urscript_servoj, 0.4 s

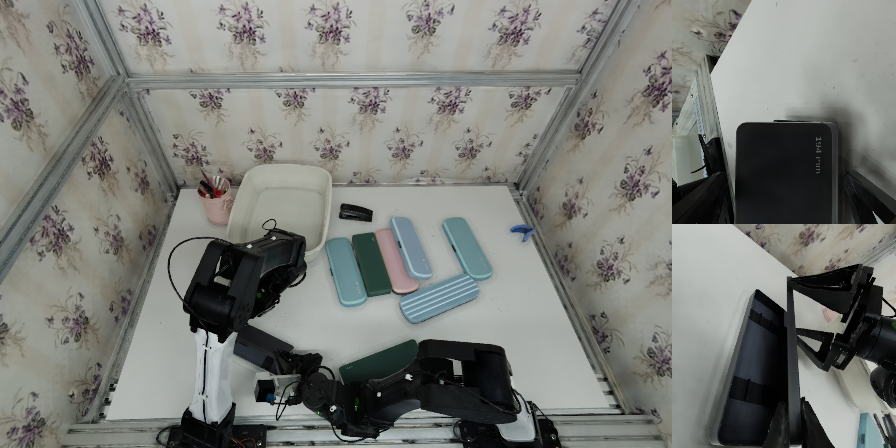R joints 81 121 53 48 35 -38, 157 180 65, 67 70 -26, 60 -30 74, 8. L joints -23 121 79 -89 -29 -86, 245 294 55, -34 67 -65, 66 -32 -68, 83. Camera -147 67 878, 64 -2 -77, -2 -100 1
servoj([1.4141, 2.1189, 0.9240, 0.8393, 0.6037, -0.6640]) # right
rq_move(232) # right
servoj([-0.3958, 2.1095, 1.3761, -1.5480, -0.5127, -1.4954]) # left
rq_move(13) # left

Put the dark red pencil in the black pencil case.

servoj([1.4141, 2.1190, 0.9240, 0.8400, 0.6081, -0.6605]) # right
rq_move(255) # right
servoj([-0.3496, 1.7997, 1.2606, -1.4159, -0.6435, -1.4101]) # left
rq_move(44) # left
